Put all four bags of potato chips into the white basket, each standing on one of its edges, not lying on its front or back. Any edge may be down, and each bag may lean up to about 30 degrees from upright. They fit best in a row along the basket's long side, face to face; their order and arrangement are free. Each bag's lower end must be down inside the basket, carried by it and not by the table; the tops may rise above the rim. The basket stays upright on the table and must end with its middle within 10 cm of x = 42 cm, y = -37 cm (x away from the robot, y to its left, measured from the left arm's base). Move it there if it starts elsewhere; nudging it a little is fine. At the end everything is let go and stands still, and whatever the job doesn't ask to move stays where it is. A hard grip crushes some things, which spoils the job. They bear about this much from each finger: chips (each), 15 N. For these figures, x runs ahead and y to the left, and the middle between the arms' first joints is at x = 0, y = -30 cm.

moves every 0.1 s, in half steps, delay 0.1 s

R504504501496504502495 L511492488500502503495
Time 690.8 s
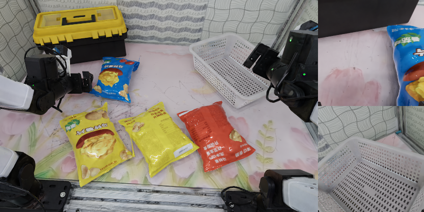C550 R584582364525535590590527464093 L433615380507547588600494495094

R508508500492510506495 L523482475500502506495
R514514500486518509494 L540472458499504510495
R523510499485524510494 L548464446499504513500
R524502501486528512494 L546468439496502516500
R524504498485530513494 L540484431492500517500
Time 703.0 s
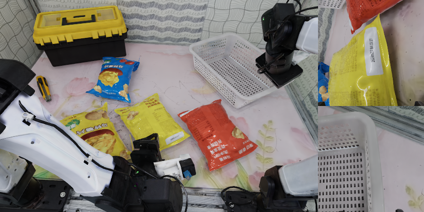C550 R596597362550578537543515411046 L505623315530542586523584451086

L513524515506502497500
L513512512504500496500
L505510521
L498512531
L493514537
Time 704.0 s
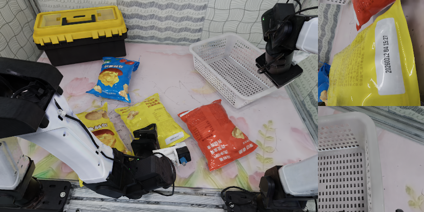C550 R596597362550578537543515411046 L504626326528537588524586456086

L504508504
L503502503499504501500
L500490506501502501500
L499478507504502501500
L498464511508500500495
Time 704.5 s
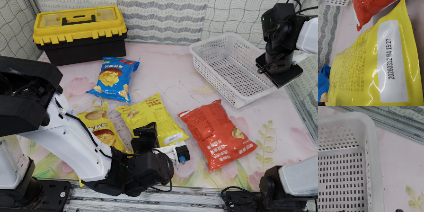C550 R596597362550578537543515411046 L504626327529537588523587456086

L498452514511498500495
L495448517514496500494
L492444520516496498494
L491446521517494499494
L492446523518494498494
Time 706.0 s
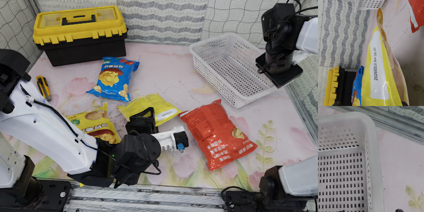C550 R596597362550578537543515411046 L501608332526520594518595474055

L504490504501498493494
L503496503500498494494
L503498503500500497494
L503498500499500499494
L503500500499500499494
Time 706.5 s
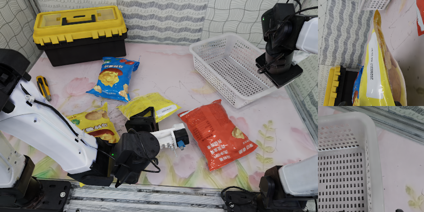C550 R596597362550578537543515411046 L501607333526519595522594475044

L503500500500500500494
L503500500500500500494
L503500500500500500494
L503500500500500500494
L503500500500500500494
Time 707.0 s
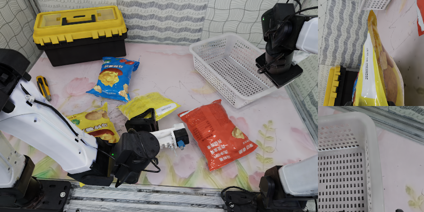C550 R596597362550578537543515411046 L501607333526519595522594475033

L503500500500500500494
hold
hold
hold
hold
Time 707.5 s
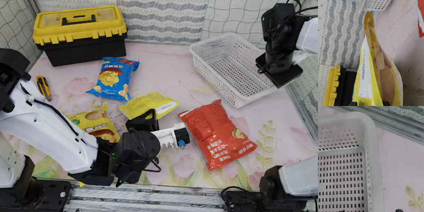C550 R596597362550578537543515411046 L501607333526519595522594475027

L500502500499500501495
L499500501499500501495
L499498501500500500495
L497496503500500500495
L497494503500500500495
L499492504500500500495
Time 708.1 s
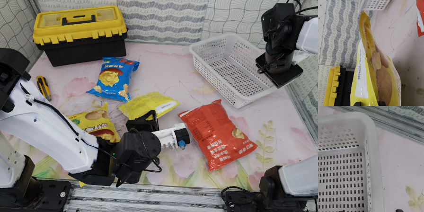C550 R596597362550578537543515411046 L501607333526519595521594475018

L497492506499500499495
L497490506500502497495
L497488506500502497495
L499486504500502497495
L499486501
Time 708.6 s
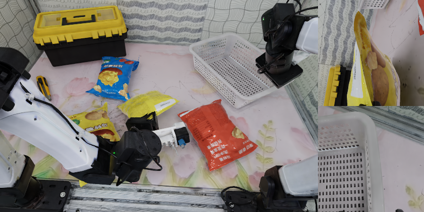C550 R596597362550578537543515411046 L501607334525519595521595475009

L499490501
L500492500
L500492500
L500492500
L500494500
hold
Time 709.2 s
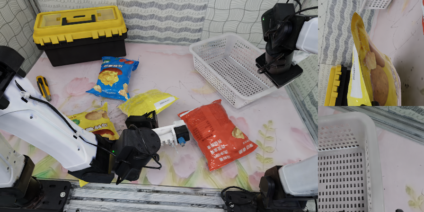C550 R596597362550578537543515411046 L501606334525519595522594475007

hold
hold
hold
R503514503 L496494502494500497500
R506526505 L497486503491500495500
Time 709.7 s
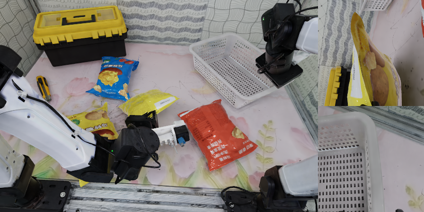C550 R596597362550578537542516411046 L501605334527519594521594475007

R512554511 L496470507480498486500
R516572518 L496460510470498483500
R513564521 L500468508474498487500
R509560522 L497468509467500485500
R504556525504496498500 L495478506460502490500
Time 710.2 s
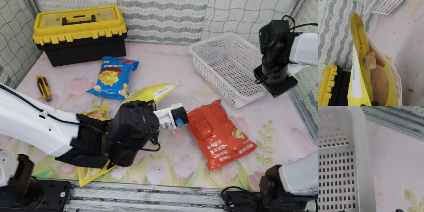C550 R599608362550579535541514410046 L500597336529527592532588464007

R502552521 L492468509453502486500
R500546514 L493456507450500480500
R500524514503496500495 L492462506448502479500
R500510514503496500495 L490472502446502482500
R500508511500496500494 L489474500446504482500
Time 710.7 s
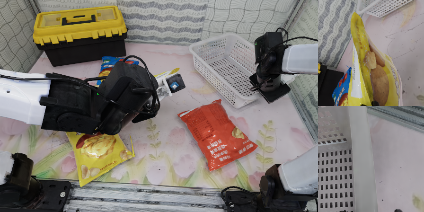C550 R599615363550578537541516410043 L499586340534545583544570444007

R499508507499498499494 L493468499446504479500
R499510504497498500494 L493454499447502478500
R500510503497498500494 L496442499446502476500
R495508506497494500494 L492432506451496482500
R490504510499492499494 L486432515454488487500
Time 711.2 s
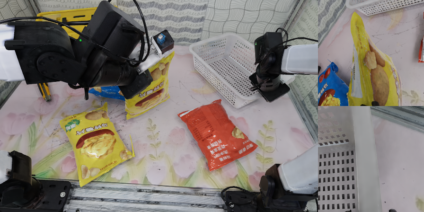C550 R599616364550578537542516411033 L496576344541562567553543427007

R490502510500492500494 L490462507465490497500
R484502517500486500494 L483476512466482504500
R475500526500478500494 L472480518469474509500
R474500528500478500494 L474474522475474506500
R464500538501472501494 L468464531482466502500
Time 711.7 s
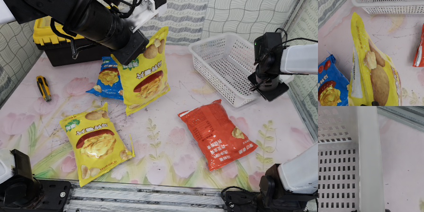C550 R598616366548578539547515413023 L493563349538571560564527428007

R457498545501466501494 L463462534483462501500
R460498539499468501495 L470472529484466502500
R456498541497464500495 L472482548487462502500
R452498542496462499507 L472494562489456503500
R457500534496466499500 L480500556492462503500
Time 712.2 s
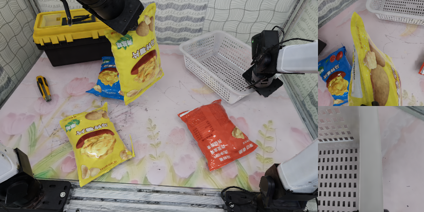C550 R594616372542577548558518420021 L489553357529574561578519440007

R456500532494464497500 L488508565494462503500
R457500531494462497500 L492514570496462504500
R460500531494464497500 L495510572499462504500
R453500535494460497500 L500508579504458504500
R447500538494456497500 L502504579509454505500
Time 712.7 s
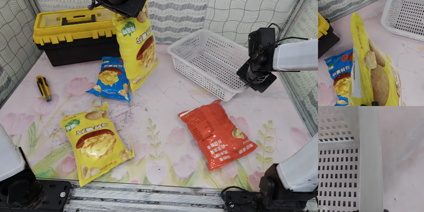C550 R589616378533577554570518431021 L488553370515575564589517459007

R442500539494452497500 L509494578519452504500
R437500537494450497500 L512494572527452503500
R437500532496448496500 L512500555533456506500
R439500530496448496500 L516496548538460506500
R450500521496458496500 L519492535533472503500
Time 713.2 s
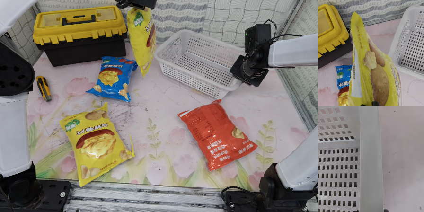C550 R581616385520577560583519448021 L491553384498567574597521484007

R450500518496460496500 L519496529526478502500
R452500516496462496500 L514504526519482504500
R454500514496464496500 L515510522516484504500
R456500511496466496500 L515510517511490505500
R459502508497468494500 L513510510509492505500
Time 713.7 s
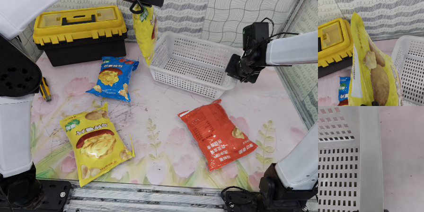C550 R575616388509578562591519463021 L493550388491557582598521497007

R461502510497470494500 L510514507506494505500
R462500508497470494500 L510516504503494506500
R465500508497472494500 L511516502502496507500
R466502507497472494500 L510510501503496506500
R472502504497478494500 L509510503502496504500
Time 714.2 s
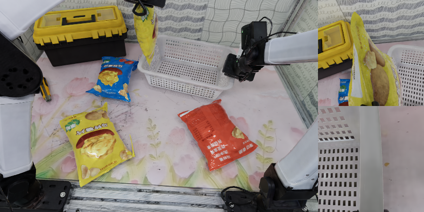C550 R572616389502578563595518474021 L493551388489555583598522499007

R476502502498482496500 L504504501503498503508
R480502501498486496500
R482502502498488496500 L497494500
R483502501497488494500 L499496499
R483502501497488494500
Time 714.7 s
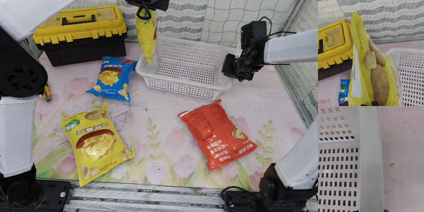C550 R570616389500578563596518478021 L494552389487554583597523500007

R486502500498490496500
R493502499497494497500
R498502496
R501504496
R501504496 L499494499
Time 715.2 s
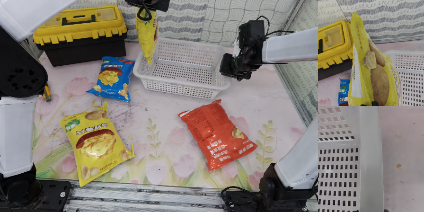C550 R568616390498577563597518482021 L495553389487554583597524500007

R501504496 L499494499
R501504496 L499494499
R501504496 L499494499
R501504496 L499494499
R503504497 L499494499
R503504497 L499494499
R503504497 L499494499
R503504497 L499494499
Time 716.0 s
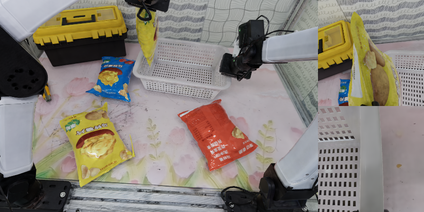C550 R568616390498578563597517482021 L495553389487554583597524500007

R503504497 L499496499
R503504497
R503504497
R503504497
R503504497
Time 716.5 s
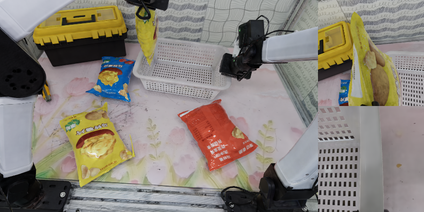C550 R568616390498578563597517482021 L494552389487554583597523500007

R503504497
R501504496499498499500
R500504494
R498504493499494499500
R494502492499490499500
R494502492499490499500
R493502490500488500500
R494500492500490500500
R496500493500492500500
R497502492500494500500
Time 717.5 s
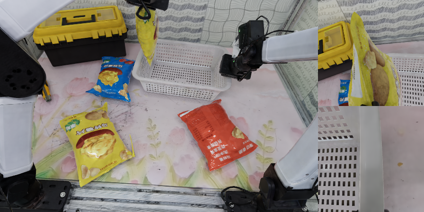C550 R568616389497578562597516485021 L494552389487554583597523500007

R497502492501494501500
R497504492501494501514
R498504493
R499496501502502504520
R498474523512506508512
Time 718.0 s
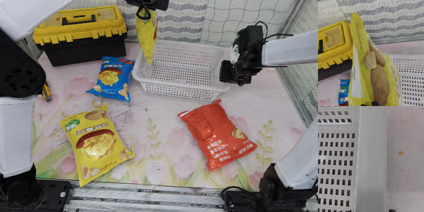C550 R567620385496582557599512491037 L494552389487554583597523500007

R498470528514510511506
R498470531514510511500
R498470528513508510500
R498472526512506508500
R496474519509504505500
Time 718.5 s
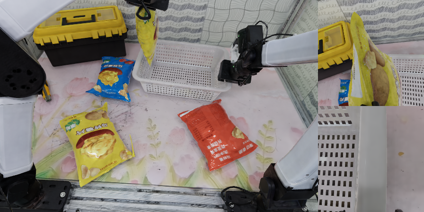C550 R567619386495581559598514489045 L494552389487554583597523500007

R498480511506502503500
R499478501
R499472499
R500454494
R501440487
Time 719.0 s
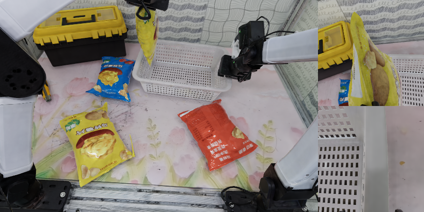C550 R567616389495578562598516488045 L494552389487554583597523500007

R502430483
R502430477
R502450474493500499500
R501468473492498500500
R502490474490498499500
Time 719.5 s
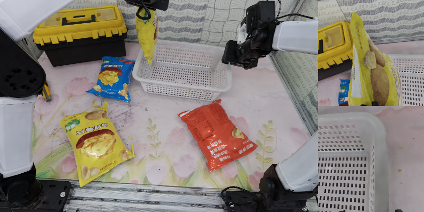C550 R567602389495576565598517488045 L494552389487554583597523500007

R501500479490498499500
R501500484493498499500
R501496487
R501496490
R501496490
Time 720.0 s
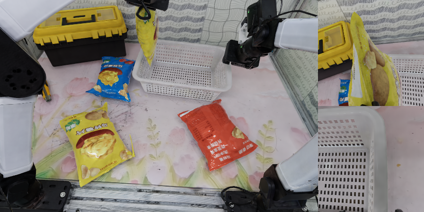C550 R567602387495578562598516488045 L494552389487554583597523500007

R501494493
R501494496
R501496499
hold
hold
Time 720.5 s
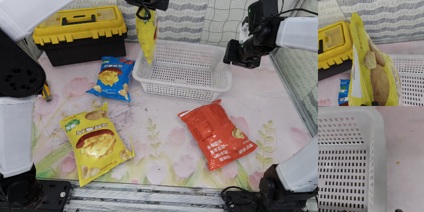C550 R567601386495579562598516488045 L494552389487554583597523500007

hold
R504500490496506502540 L500506506497500500500
R508500477493512504540 L500512508494502500500
R517500450486524509530 L502530518489504503500
R525500430479536513510 L505548527485506505500
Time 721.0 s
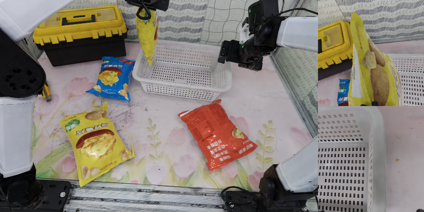C550 R567601384495580560598517486086 L495553389488555583597523499007

R531508411471544516506 L505566538480504506500
R535522398465548517500 L508584544476504508500
R527530419468538511500 L511570532480504506500
R526532414466538509500 L511568527482504508500
R527534407465542511500 L509562525482502508500
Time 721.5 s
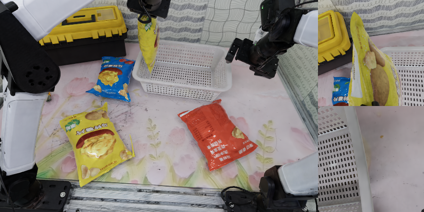C550 R571597372498585552591523465093 L495562394489562578597524495007

R525530421471536508500 L508548524486502506500
R527530413468538508500 L505560527483500506500
R527534407463542510500 L502570527480500509500
R528544397458548510500 L502572530482500508500
R527550396455550510500 L502576527480500509500
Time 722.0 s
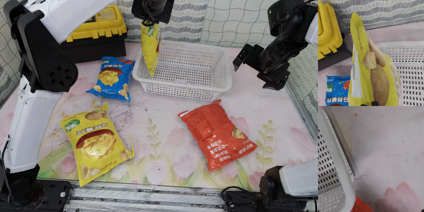C550 R575597360501592540579523444093 L497569399489567573597524493007

R517566406454548511500 L498572520480500509500
R510576419452548510500 L501562517483500506500
R505566439461536507500 L496548510487500505500
R499568455465532505500 L495542506489500506500
R496566463468528505500 L495538506492500506500
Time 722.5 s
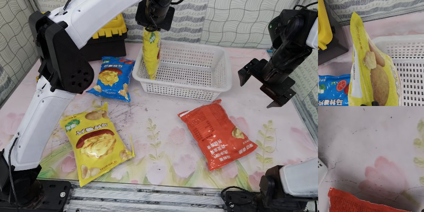C550 R577604349502598521562515423093 L498578402487572568596526491007

R495566468469526504500 L495538506493500504500
R493562469470522505500 L495540506493500504500
R493552469475518504500 L495524506
R494546472477516504500 L495500509
R494544472479514502500 L495494509
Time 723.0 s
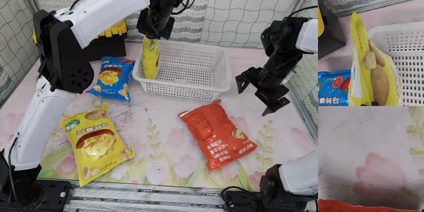C550 R577611347501599511551509415093 L498585402485575565595528489007

R494544472479514502500 L492500506
R494546472479512502500 L490498502
R494540475480510501500 L490498502
R495534476483508501500 L492500503
R495530476484506499500 L492502503
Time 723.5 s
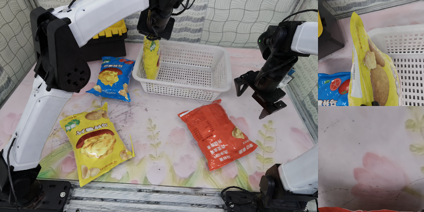C550 R577614347500600507546506412093 L499586402486574566596527490007

R495526476484504499500 L490502502
R495526476484502499500 L492502503
R496526475484502499500 L492502503
R495522476487502499500 L492502503
R498514482490502499500 L492502503499498501524
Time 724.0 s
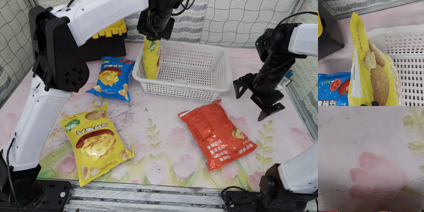C550 R576617346499600504545503411093 L499586402486574566596527489007

R500504489 L492502503499498501524
R503502494 L493502502499500501514
R503500497 L496502499
hold
hold
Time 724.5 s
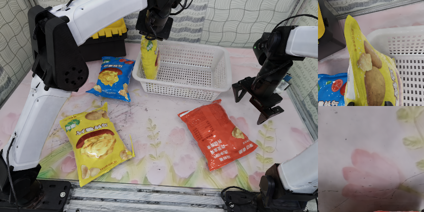C550 R576618344499600500544500410093 L497586403486574566596527490030

hold
hold
hold
L501496499
L501494499
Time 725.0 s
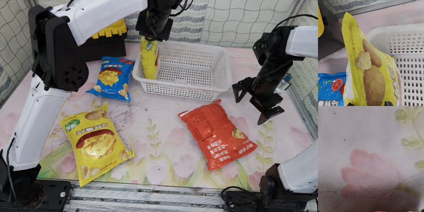C550 R576618344500600500544500410093 L497587403485574566595528490030

L501494499
L500496500
L501496499
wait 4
R499510501 L501492496
R497522500 L502482489
R491548497 L505460474
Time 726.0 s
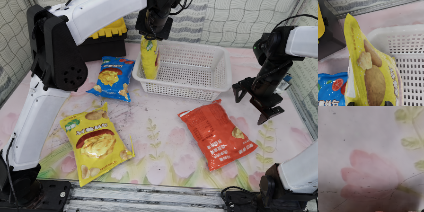C550 R576618344500600500544500410093 L497586403486574566596528490030

R487574493 L507442463
R477572489 L520446444499504504500
R471556492 L528474430496510513500
R476530502508502500500 L522524441488508522500
R479516496508508500500 L525542438489512526540
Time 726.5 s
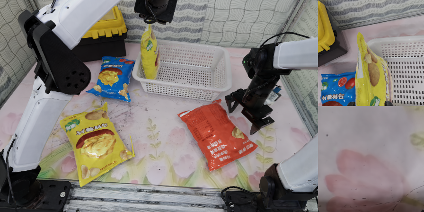C550 R572629341500600497546498411093 L501569395492571570596524486030

R478508488506512500500 L526526437498516523540
R474504478504516501500 L533524430501522523521
R472498474504522501500 L543498428509526514500
R472496471504528501500 L543488431514528508500
R475498468503532500500 L538496431514528508500
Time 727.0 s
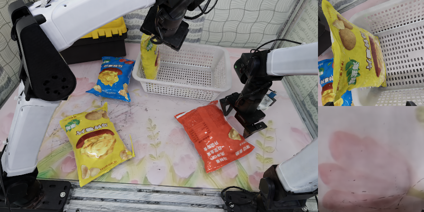C550 R568630338500600499540499408093 L507576379492574567588536470070

R482500475503526500500 L527498460514518505500
R482500475503526500500 L530504459514518505500
R481500474503528500500 L528512452514520505500
R476500470501532501500 L526522434513524510500
R482500478501526501500 L527508451511520505500
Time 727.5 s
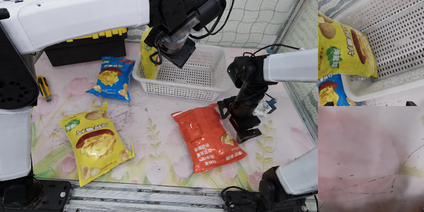C550 R563630334501600499526499403093 L511578366499571570580542458070

R487500479501524501500 L527504454514520502500
R489498479501524501500 L524510451514520502500
R488496475501524501500 L519524436514524505500
R492496479500518500500 L521512451513520504500
R502482483499514501500 L523514450513520501500
